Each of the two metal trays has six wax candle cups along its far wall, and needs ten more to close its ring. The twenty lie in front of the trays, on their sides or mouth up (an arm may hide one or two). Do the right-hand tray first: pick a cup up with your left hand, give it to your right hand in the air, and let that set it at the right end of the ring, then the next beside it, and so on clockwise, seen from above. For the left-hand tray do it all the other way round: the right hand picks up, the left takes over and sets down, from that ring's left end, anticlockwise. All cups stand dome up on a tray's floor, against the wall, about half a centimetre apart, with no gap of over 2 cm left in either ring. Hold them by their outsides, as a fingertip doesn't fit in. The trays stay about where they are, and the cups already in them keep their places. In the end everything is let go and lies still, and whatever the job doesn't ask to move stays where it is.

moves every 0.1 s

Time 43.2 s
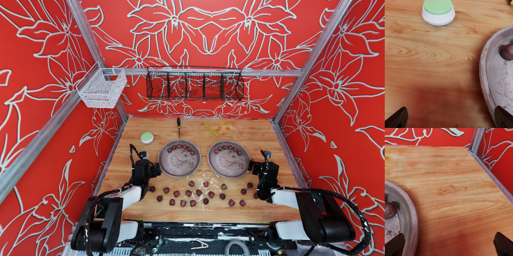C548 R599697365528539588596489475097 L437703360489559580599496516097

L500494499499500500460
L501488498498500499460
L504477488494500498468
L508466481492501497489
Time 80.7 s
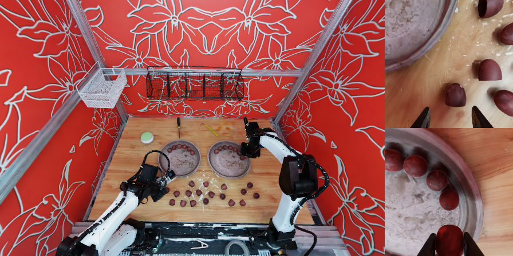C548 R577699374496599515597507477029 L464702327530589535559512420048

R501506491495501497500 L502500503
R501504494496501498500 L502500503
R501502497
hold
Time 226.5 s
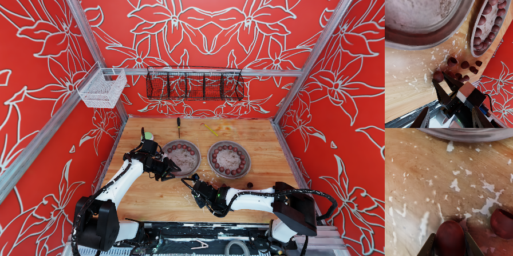C548 R508712324469584545582500557029 L481681338572569508562430536050

R500487501502500504500 L505501500500505497500
R500477501503500507500 L509500501500508494500
R499468501504500509500 L518500502501512491500
R501463500505500511500 L526498504502514489500
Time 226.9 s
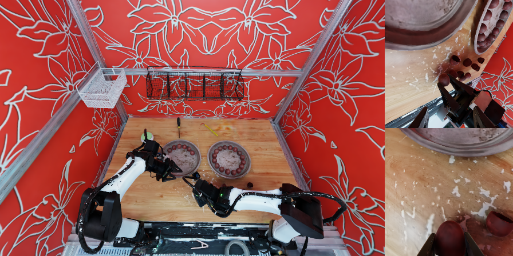C548 R507705324463580547582504557029 L483685337574567501562430536051

R503471500504498509500 L535495507504516487500
R506480500502496507500 L541493509505518485500
R508483503502492507500 L542493510505518484500
R511481507502488509500 L541493510505518483500
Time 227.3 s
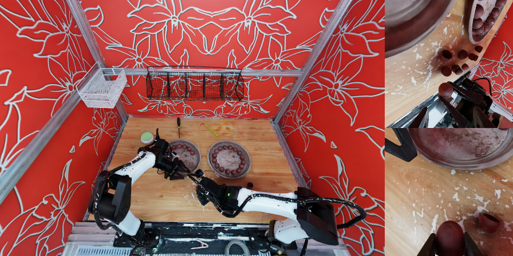C548 R509698325456576548579508560029 L494688339580559487560425528051

R514476511503484512500 L537493508505517483500
R512474511503482514500 L532492506505516483500
R506478506503483512500 L523490504505513485500
R502483503503482512500 L519489501504512486500
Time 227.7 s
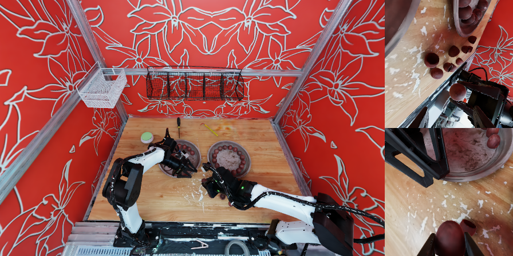C548 R515692331444570544572514568029 L502689341584549477554418520051

R501487501503481511500 L516489499504511487500
R503488501503482511500 L515491497502511488500
R500489499503486509500 L511492496501508491500
R496490497503484511500 L510492495501509491500
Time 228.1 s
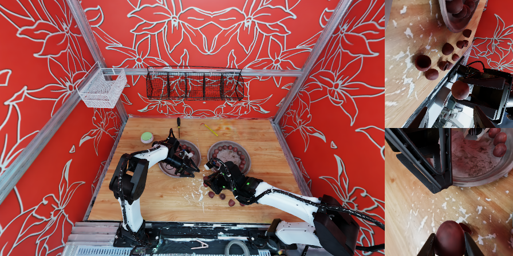C548 R517690333434565537562519576029 L505689341585544470549414514051

R496493498504482513500 L510492494501509491500
R498495499503484512500 L510492495500509491500
R494499497503485511500 L508493494500507492500
R490501495503486510500 L507492494499505493500
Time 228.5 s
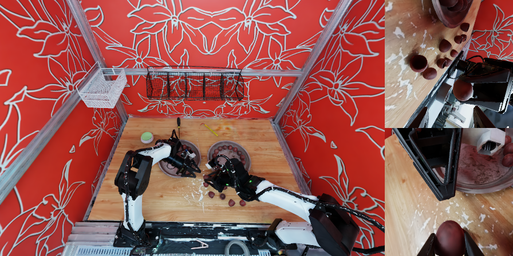C548 R517690334426559532553522582029 L507690341585540465546412511051

R491504496503486510500 L507492495500504494500
R493503497502489508500 L507492497500503494500
R495499497502492507500 L506492498500503495500
R495496495502494505500 L504492499499502496500
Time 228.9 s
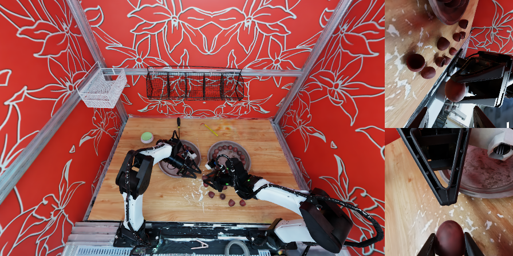C548 R516691334420554525544524587029 L507689340585539463545411509051

R497496495502496504500 L504492499499502496500
R499499496501497503500 L504493498499501496500
R499500496501497503500 L503494498499501497500
R500500496500498502500 L502496498
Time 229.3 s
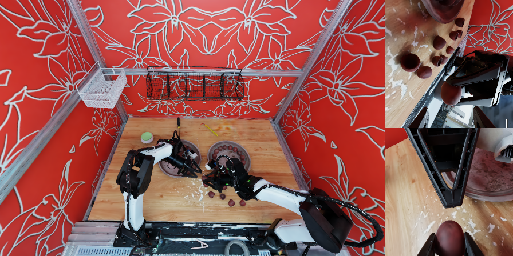C548 R515691333418552524541524588029 L508688339585536462542410509051

R500499498 L501498500
hold
hold
hold
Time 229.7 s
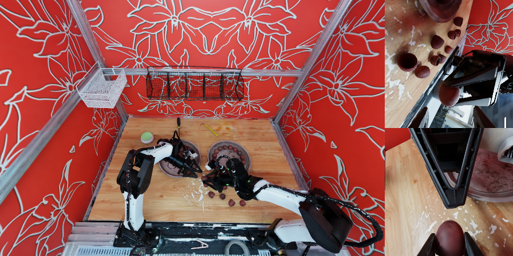C548 R515691333417551523540525588029 L508687339585535462541409509051

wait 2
L505503497499502500500
L510506494499504501500
L511507492499504501500
L510505492499504501500
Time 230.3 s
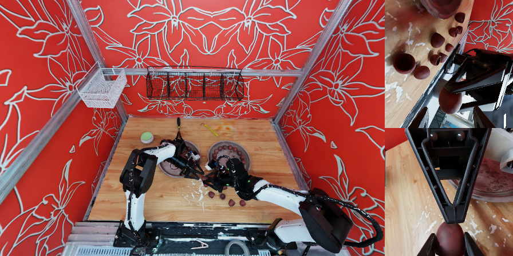C548 R515691333417551523540525588029 L511689337584535458542410509051

L508504495
L507504497499502500500
L507504498499502500500
L507504498499502500491
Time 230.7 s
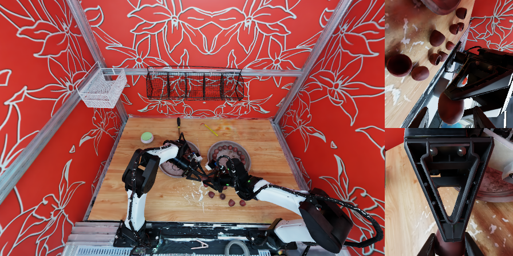C548 R515691333417551523540525588029 L514690336582535455543410508050

L507503497500502500491
L505502497500502500494
L503501499
hold
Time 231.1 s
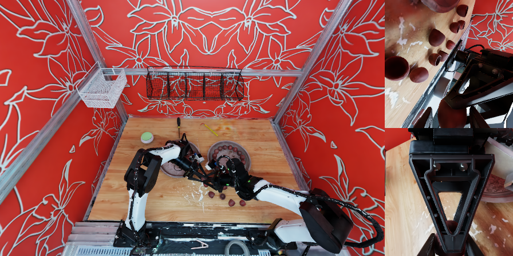C548 R515690333417551523540525588029 L515691335581535453543410507043

hold
hold
hold
L500500500500500500481
L500500500500500500481
